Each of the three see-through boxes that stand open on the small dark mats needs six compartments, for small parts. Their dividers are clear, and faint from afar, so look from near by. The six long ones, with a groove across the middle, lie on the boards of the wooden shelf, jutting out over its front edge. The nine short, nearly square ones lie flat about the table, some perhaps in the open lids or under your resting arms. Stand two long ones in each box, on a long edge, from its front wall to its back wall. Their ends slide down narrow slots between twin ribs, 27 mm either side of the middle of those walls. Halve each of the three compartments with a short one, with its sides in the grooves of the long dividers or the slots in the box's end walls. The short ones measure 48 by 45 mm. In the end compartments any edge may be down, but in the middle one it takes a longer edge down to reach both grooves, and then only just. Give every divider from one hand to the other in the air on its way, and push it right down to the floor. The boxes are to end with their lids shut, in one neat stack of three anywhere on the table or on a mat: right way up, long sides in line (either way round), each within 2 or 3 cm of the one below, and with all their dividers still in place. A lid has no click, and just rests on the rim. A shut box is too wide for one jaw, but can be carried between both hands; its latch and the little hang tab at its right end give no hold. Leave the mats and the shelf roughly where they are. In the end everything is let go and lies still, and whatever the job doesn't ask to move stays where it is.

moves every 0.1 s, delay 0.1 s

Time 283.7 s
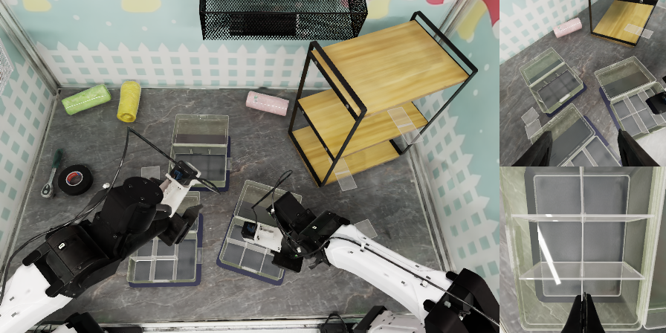C562 R524707298475597507528501596001 L474656313540564565578513439065

R500509500
R500506500
R500503500
R501503500
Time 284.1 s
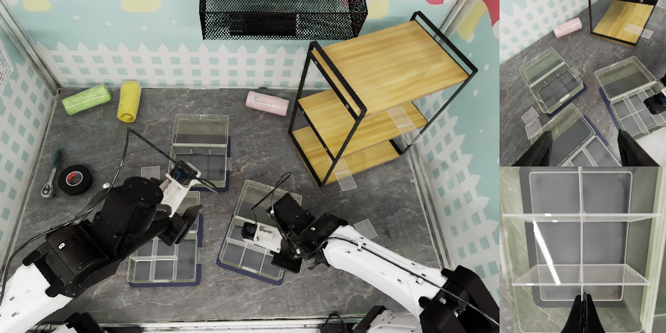C562 R524708299475596507529501596001 L474656313540564565578513439065

R501503500
R501503500
R500503499
R500503499
R501503500
R501503500
R501503500
R500503499
R501503499
R501503500
R501503500
R500501500500500500540
R500500500500500500540
R500499500500500500540
R500497500500500500526
R501487499500500500518
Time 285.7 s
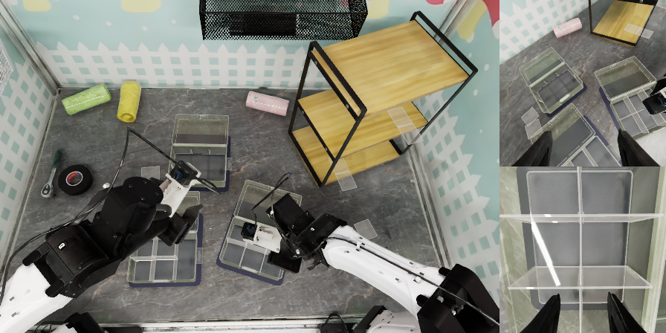C562 R523709299474596507529500596052 L474656313540564565578513439065

R501477499499500500506
R512463499500504500500
R522450501502508502500
R535458499503512503500
